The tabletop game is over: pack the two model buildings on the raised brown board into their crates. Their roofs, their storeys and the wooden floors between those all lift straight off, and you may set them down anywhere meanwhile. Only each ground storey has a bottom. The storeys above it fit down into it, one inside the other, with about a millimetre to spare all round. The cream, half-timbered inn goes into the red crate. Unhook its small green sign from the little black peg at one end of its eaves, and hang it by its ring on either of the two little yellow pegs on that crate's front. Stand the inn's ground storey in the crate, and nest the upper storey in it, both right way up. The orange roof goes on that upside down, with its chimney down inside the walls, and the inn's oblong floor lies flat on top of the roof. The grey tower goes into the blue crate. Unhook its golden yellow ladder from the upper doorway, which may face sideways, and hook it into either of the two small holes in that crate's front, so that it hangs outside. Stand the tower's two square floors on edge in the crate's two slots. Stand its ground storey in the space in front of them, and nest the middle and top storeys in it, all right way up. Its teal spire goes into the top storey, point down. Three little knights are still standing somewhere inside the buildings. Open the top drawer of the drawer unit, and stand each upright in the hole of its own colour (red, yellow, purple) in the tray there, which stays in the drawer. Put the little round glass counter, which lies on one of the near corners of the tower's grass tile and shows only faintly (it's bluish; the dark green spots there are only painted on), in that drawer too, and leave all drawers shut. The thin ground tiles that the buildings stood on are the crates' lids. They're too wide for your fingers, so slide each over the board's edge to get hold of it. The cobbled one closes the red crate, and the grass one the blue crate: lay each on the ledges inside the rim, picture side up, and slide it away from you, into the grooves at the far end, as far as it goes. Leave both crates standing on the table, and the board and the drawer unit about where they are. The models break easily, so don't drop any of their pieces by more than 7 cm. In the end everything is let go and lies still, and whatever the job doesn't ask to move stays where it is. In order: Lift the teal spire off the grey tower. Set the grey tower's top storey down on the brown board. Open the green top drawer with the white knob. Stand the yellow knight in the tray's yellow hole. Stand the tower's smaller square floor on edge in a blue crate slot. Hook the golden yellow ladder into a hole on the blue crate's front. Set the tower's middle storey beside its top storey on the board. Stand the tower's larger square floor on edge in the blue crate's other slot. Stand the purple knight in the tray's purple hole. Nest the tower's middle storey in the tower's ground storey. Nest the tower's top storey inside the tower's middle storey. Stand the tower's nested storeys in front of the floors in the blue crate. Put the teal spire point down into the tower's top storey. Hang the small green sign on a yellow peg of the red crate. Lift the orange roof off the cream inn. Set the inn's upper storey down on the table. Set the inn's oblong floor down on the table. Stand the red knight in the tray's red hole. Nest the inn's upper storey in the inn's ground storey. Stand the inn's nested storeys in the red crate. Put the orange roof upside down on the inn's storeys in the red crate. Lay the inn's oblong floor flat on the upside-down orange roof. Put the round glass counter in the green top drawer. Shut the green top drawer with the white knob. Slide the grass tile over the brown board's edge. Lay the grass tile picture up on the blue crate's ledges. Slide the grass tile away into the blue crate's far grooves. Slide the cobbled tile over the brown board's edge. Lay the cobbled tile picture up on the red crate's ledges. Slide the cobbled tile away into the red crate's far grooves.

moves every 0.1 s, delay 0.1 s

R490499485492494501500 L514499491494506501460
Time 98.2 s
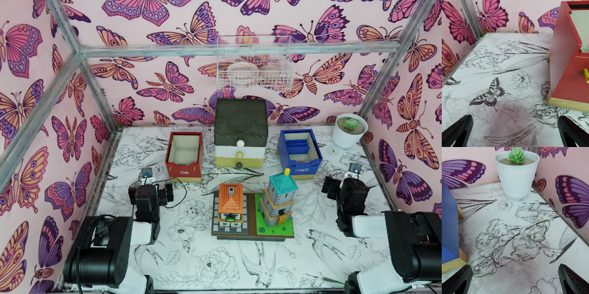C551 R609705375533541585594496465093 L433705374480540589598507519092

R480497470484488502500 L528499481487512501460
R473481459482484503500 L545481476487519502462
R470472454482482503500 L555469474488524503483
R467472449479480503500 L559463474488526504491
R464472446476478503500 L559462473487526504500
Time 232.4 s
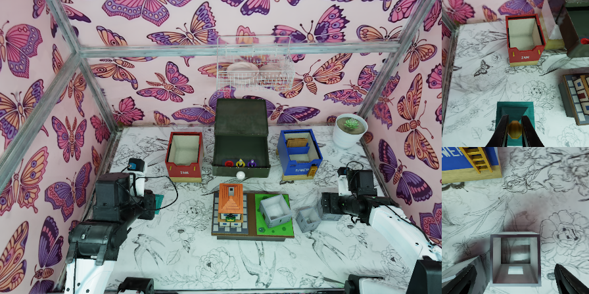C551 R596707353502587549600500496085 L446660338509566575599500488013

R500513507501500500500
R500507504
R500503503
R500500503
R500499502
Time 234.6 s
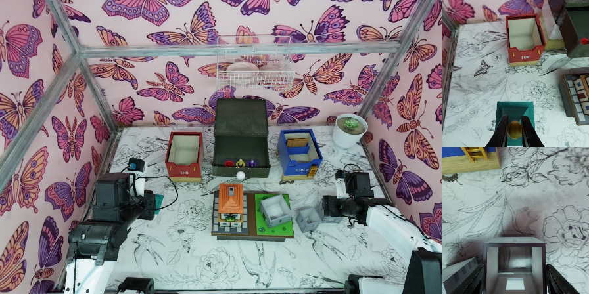C551 R596709352502589546600500497065 L446660338509566575599500488013

R479421487497497497500
R476423482496498496500
R462437476494497494500
R453448474493496493500
R445466472493495493500
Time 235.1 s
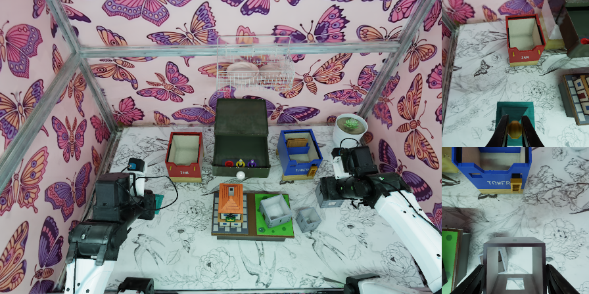C551 R582679352500588548600496507065 L446660338509566575599500488013

R445477474492495493500
R448484475493495493500
R451483478495495493500
R460483483497496494500
R468484486498497495500
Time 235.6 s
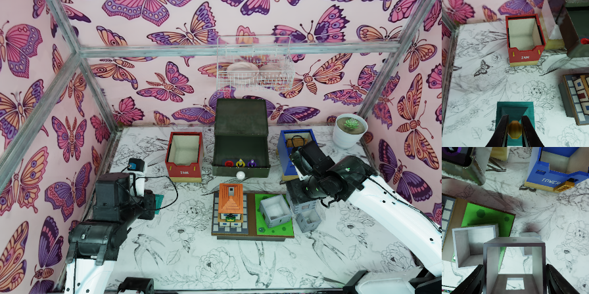C551 R555671344498591540596491526065 L446660338509566575599500488013

R478487490500499496500
R482489493501500497500
R485495496501500498500
R485499499502500499500
R489507501
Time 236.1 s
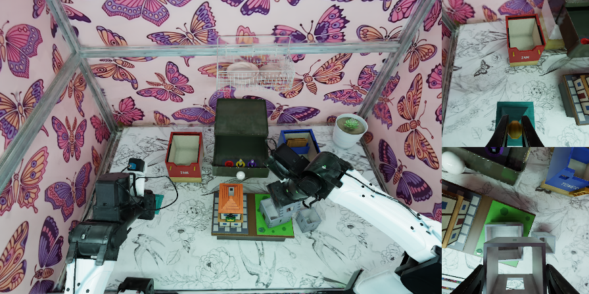C551 R543669342498592538594488532065 L446660338509566575599500488013

R490511503503501500500
R496513502
R499513500501502498500
R499506500
hold
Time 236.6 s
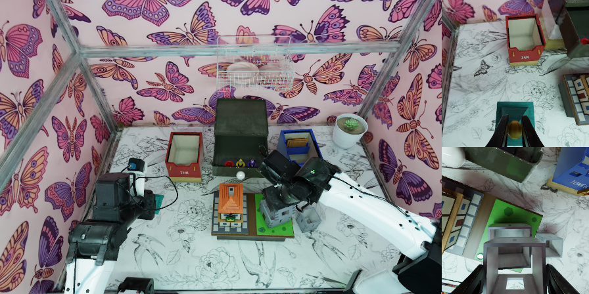C551 R541675342499593537594488533065 L446660338509566575599500488013

hold
R501498499
R501498499
R502498499
R502499499
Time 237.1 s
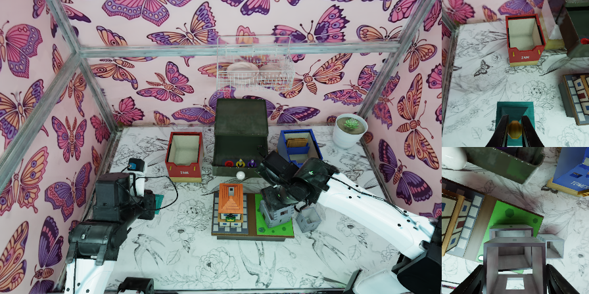C551 R540675342499592539594487532065 L446660338509566575599500488013

R502499500
R502499499
R502500499
hold
hold
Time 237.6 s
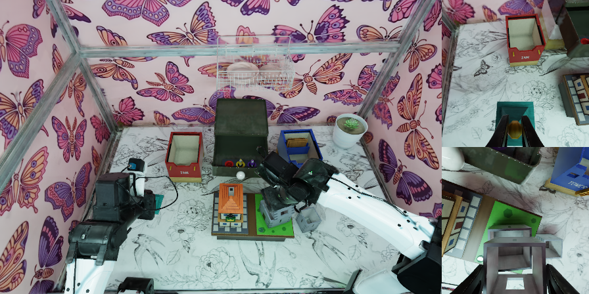C551 R541675342500592539594486531065 L446660338509566575599500488013

hold
R495500503
R489501506501500501500
R484503509502500503500
R480502511503500505500
R484502511504500508500
R488503509505500509500
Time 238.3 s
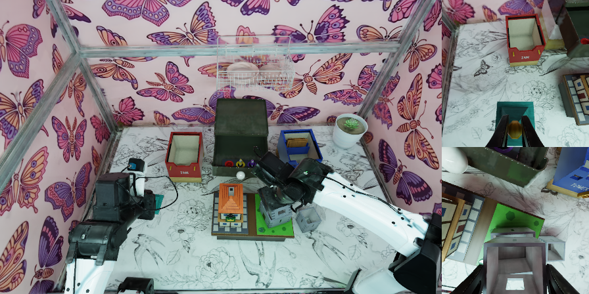C551 R538676343500592540594487531065 L446660338509566575599500488013

R493505506505499511500
R496501504506499512500
R496495503507499514500
R496495503506498514500
R498499503505498513500
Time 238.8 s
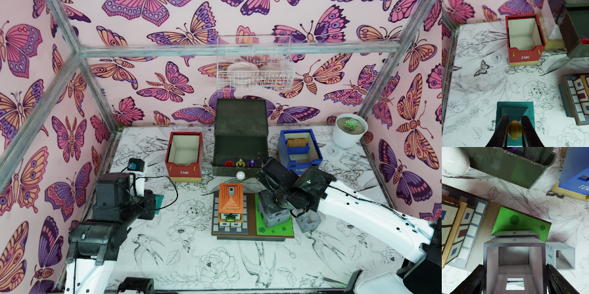C551 R538680343493590544595492531065 L446660338509566575599500488013

R499502502505498511500
R500502501504498509500
R500502500502499506500
R499499502501499505500
R498498502501499504500
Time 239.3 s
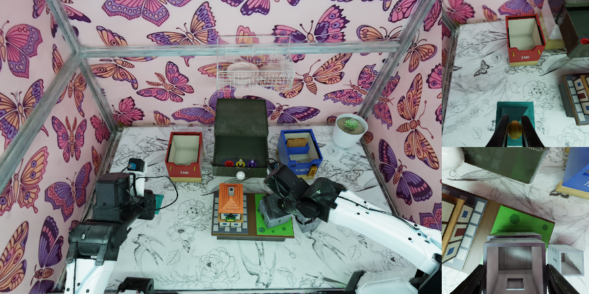C551 R540683342488588546595497531065 L446660338509566575599500488013

R498496502501499504500
R498495502502499504500
R498495502502499504500
R498495502501499504500
R497495502501499504500
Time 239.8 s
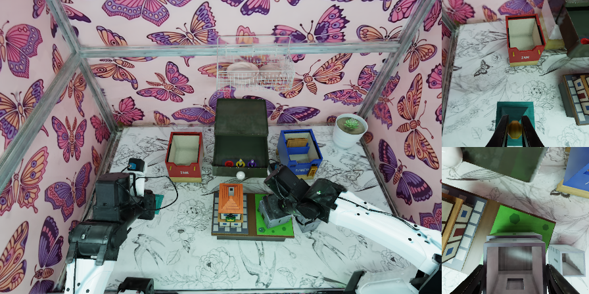C551 R540684342487588547595498530065 L446660338509566575599500488013

R497496502501499503500
R497497502
R498498501
hold
hold
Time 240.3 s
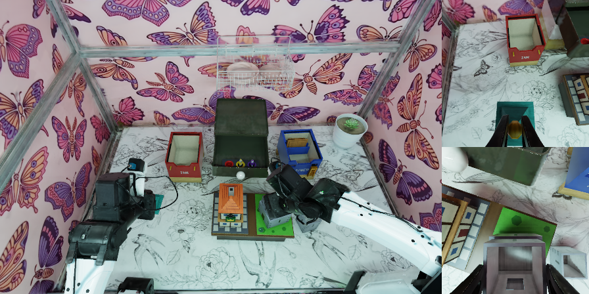C551 R540683342484587547595500531065 L446660338509566575599500488013

R498506502
R497513504502500502500
R498517502501500501500
R501517500500500499500
R500508501
R500503501
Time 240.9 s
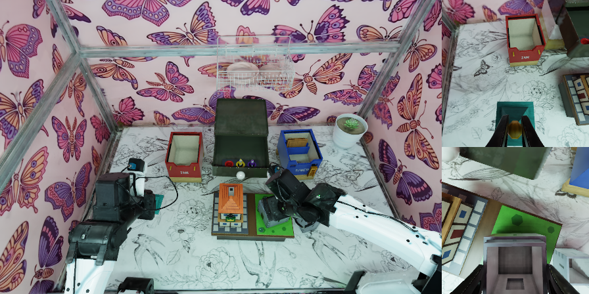C551 R540688342484587547595501532065 L446660338509566575599500488013

R500502500500500500518
R501502500500500499518
R501503499499500499512
R503503498
R503503498
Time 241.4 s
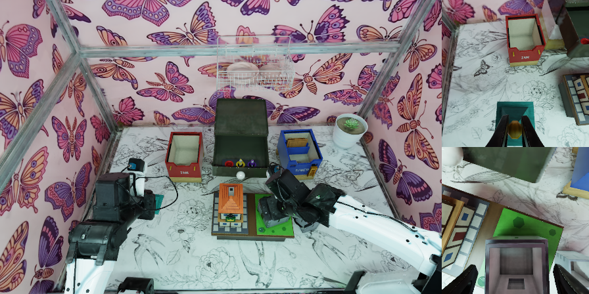C551 R539687343482586548595502532082 L446660338509566575599500488013

R503504498
R504497497498500498500
R506490495497500497500
R507486496
R506481499500499500500
R510486499
R514490497501498501500
